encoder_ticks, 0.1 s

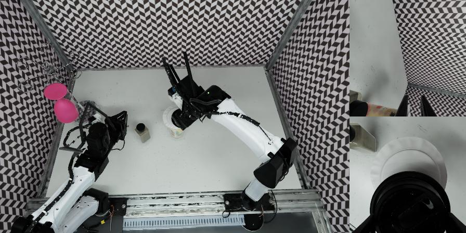R joints 42 98 100 -69 0 -1, 296 -43 219, 28 25 -93, 66 -75 0, 70. L joints -19 52 26 12 -1 -90, 323 198 205, 92 -30 -27, 26 -8 96, 14. Camera -88 5 927, 48 -1 -88, -3 -100 0
2522,3161,3187,1258,2046,2042,70,1837,2641,2341,2187,2038,1022,14

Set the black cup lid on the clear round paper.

2518,3189,3198,1285,2043,2036,67,1837,2641,2341,2187,2038,1022,14
